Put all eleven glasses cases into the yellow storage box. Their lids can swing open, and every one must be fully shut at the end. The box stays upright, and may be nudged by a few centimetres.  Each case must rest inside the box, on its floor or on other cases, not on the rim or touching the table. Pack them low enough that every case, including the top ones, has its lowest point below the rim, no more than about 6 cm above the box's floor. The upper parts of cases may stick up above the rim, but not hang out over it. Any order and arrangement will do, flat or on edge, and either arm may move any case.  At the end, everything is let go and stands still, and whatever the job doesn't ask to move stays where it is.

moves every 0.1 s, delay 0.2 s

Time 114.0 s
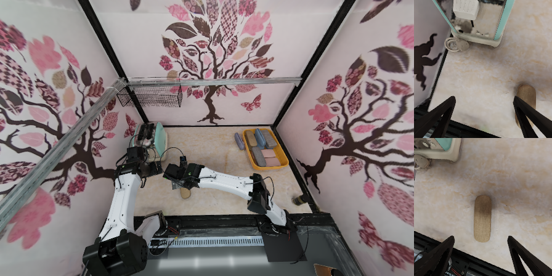C550 R462667312474590536595516528091 L417662323486591539594501533094

R504496506502503498500
R505495507503503498500
R506499506503502497500
R508503506502502496500
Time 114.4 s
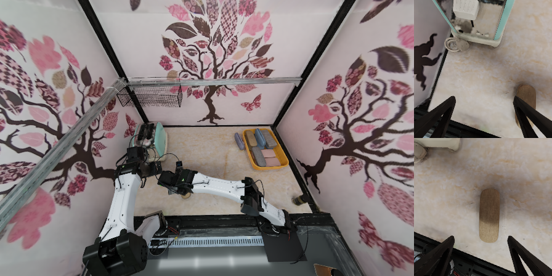C550 R459671309475590535595516527091 L417662323486591539594501533094

R507504505502501496500
R506503504502501497500
R504501504
R503500503
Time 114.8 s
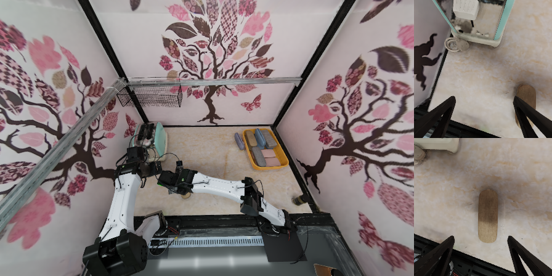C550 R460671310478590537596513526091 L417662323486591539594501533094

R502500502
R502501501
hold
hold
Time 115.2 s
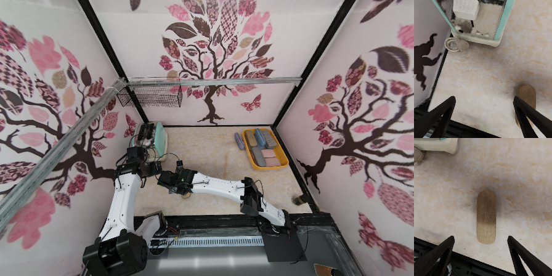C550 R460671310478590538596512526091 L417662323486591539594501533094

hold
R499498500
R499497500
R498497500
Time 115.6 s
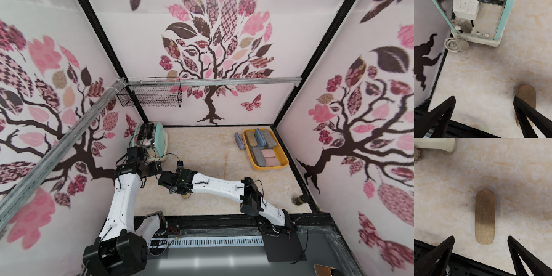C550 R461672311479590538596511525091 L417662323486591539594501533094

R498497500
R498515504
R498533509
R499551509
R495553508500498504500
R488538505501498507500
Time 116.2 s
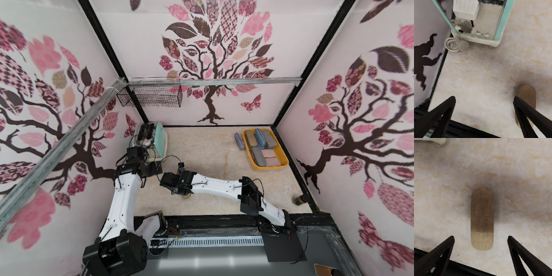C550 R464683312484591537597507524091 L417662323486591539594501533094

R484525502501497508500
R487512501501498505500
R489506500500498504500
R492504499
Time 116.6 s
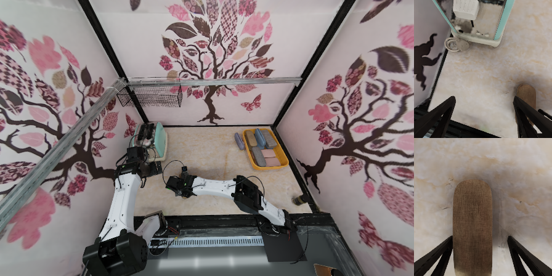C550 R463693313480590538596511524091 L417662323486591539594501533094

R495505499
R497506498
R497506498
R498506498
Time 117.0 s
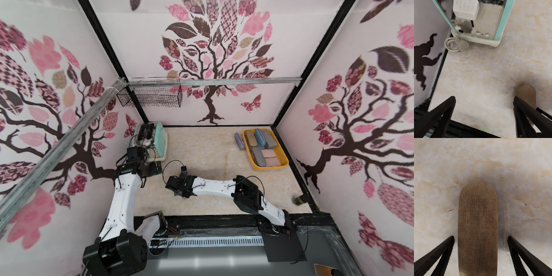C550 R461693314478589539596513525091 L417662323486591539594501533094

R499506498
R499505498499499499460
R499502499500499500460
R499500499500500500460
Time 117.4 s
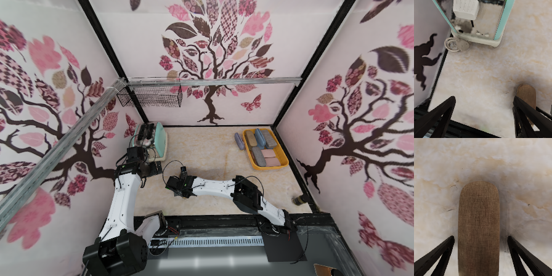C550 R461694313478590538596513526081 L417662323486591539594501533094

R500500500500500500460
R500499500500500500460
R500500500500500500460
hold
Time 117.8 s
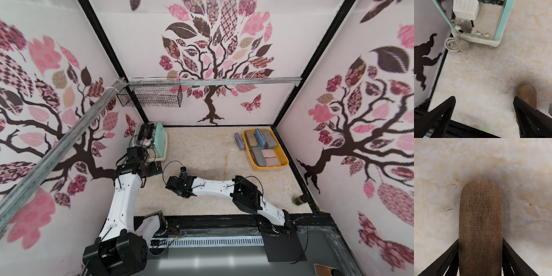C550 R461695313478590538596513526059 L417662323486591539594501533094

hold
R500490500
R500481500
R510456503
R518432506
R544417514501501500490
R565402521502502502490
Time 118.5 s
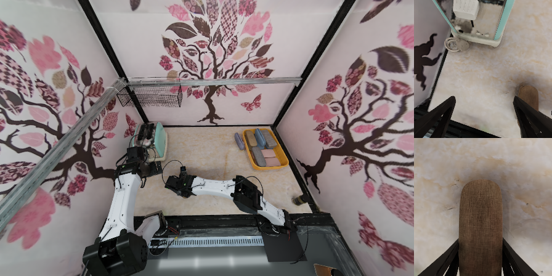C550 R463692313481591536596510526059 L417662323486591539594501533094

R583416526503503503490
R592443526503503501490
R593475524502502498490
R587491523
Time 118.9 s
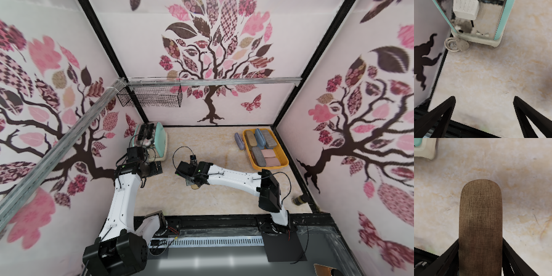C550 R486667321481590538597511522059 L417662323486591539594501533094

R581492523502499500490
R578486525504498502490
R576482526506498504490
R577483526506497503490
